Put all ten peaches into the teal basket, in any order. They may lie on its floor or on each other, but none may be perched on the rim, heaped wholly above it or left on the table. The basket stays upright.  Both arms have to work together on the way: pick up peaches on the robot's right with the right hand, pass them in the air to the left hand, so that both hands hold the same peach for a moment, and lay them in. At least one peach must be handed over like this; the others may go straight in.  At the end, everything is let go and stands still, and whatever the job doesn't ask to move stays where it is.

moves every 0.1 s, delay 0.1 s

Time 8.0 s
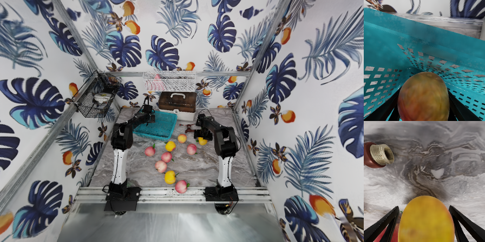C551 R541717378499600501599501486085 L425713429485582556598507516067

R502506493497500499460 L489510492496495504512
R502506492497500499460 L489509489495495504500
R502503488496500499460 L490496482494495504500
R503501485494500499460 L492483476493495504500
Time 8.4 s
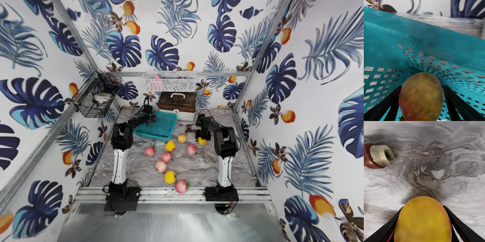C551 R541717378499600501599501486069 L424713428485582555598507516079

R502484479491500499490 L500459470495497502500
R502467474489500500490 L507432468498499501500
R491440475490500508490 L519415464504505495500
R479418481493501517490 L529414458507511490500
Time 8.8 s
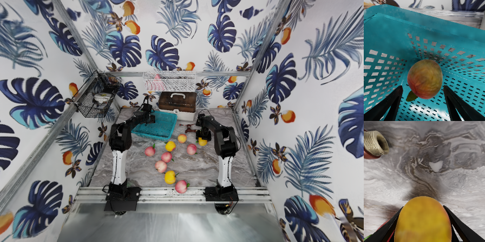C551 R541714374500600494599500486069 L426705422485584551598508515079

R460411485496502533490 L535434444506515487500
R447414484497503545490 L537457433502518487500
R439431478495503552460 L539474428500520487506
R435443476493503554460 L541479429500521487506
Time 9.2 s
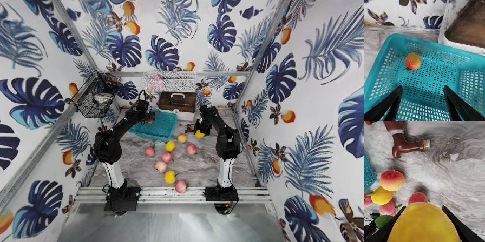C551 R529692374471595494595528483067 L437681407505580560600494500080

R431448477494502555460 L541476429502521487505
R429448478495503556490 L541473430503520486500
R428444485498503557490 L541471430503520486500
R426438490501502558460 L540473431503519486500
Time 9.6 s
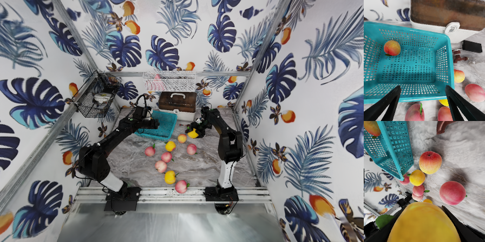C551 R509682367425566489566570473063 L452671382532575558595479476086

R429436483500500555460 L538475432502518486505
R435435474499497552460 L535479432501517486505
R449451470498496536490 L532481435501514488505
R459466468498496523490 L530483438500511490500
